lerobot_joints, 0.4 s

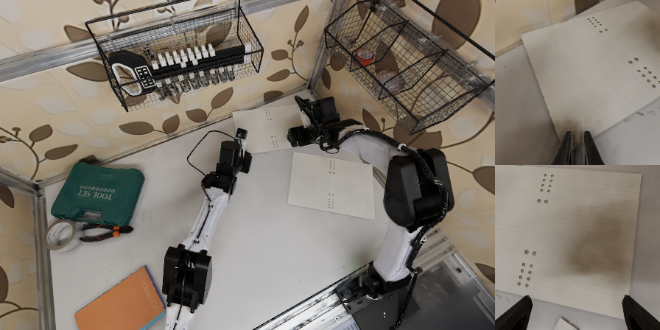R joints -8 119 84 -21 -4 1, 514 -365 58, 56 0 -83, -12 -99 -9, 85. L joints -39 164 144 -17 5 2, 556 -152 24, 57 -57 -59, -70 -72 1, 12. Camera 170 16 766, 40 -19 -90, -43 -90 1
{"right_j1.pos": -8.5, "right_j2.pos": 118.9, "right_j3.pos": 84.0, "right_j4.pos": -20.7, "right_j5.pos": -4.3, "right_j6.pos": 1.4, "right_grip.pos": 91, "left_j1.pos": -38.8, "left_j2.pos": 163.7, "left_j3.pos": 143.5, "left_j4.pos": -16.6, "left_j5.pos": 5.1, "left_j6.pos": 2.1, "left_grip.pos": 13}

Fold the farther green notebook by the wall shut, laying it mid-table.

{"right_j1.pos": -11.1, "right_j2.pos": 124.6, "right_j3.pos": 88.3, "right_j4.pos": -22.9, "right_j5.pos": -1.1, "right_j6.pos": 6.0, "right_grip.pos": 91, "left_j1.pos": -38.9, "left_j2.pos": 168.5, "left_j3.pos": 143.0, "left_j4.pos": -8.3, "left_j5.pos": 2.7, "left_j6.pos": 0.4, "left_grip.pos": 12}
